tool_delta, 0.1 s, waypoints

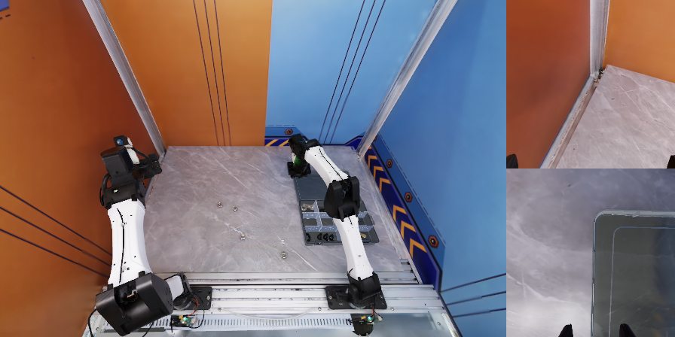R 209 807 631, 0 98 19, 100 -1 4, 33. L -401 536 481, -35 43 84, 92 1 38, 95. Camera 875, 0 76 65, 100 0 0

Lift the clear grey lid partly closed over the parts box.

R497495504500499500501 L500500500500501499500
